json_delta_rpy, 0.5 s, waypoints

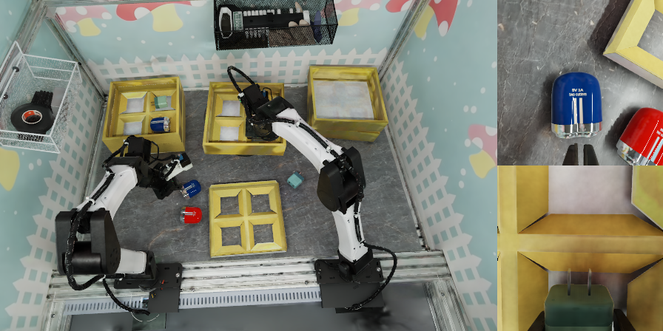R 428 -48 144, 39 4 -92, -4 -100 -6, 40. L 268 226 81, 16 -45 -88, -85 -52 11, 2. Camera -121 2 979, 45 -1 -89, -2 -100 0

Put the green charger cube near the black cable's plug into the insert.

{"right": {"position": {"x": 0.7, "y": -0.4, "z": 4.7}, "rotation": {"roll": 0.1, "pitch": -0.7, "yaw": 0.0}, "grip": 0.32}, "left": {"position": {"x": 0.7, "y": 0.0, "z": 0.6}, "rotation": {"roll": 0.0, "pitch": -0.1, "yaw": 0.0}}}
